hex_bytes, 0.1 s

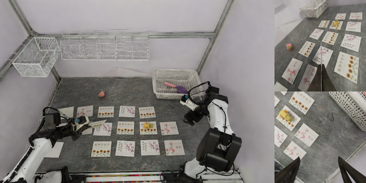R 310 740 417, -25 94 24, 73 2 68, 91. L -270 750 355, 68 56 48, 45 20 -87, 2. Camera 883, 1 78 63, 100 -1 0

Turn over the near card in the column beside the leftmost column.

8087FD8038028077F60007B28017927CA77A67CFFF
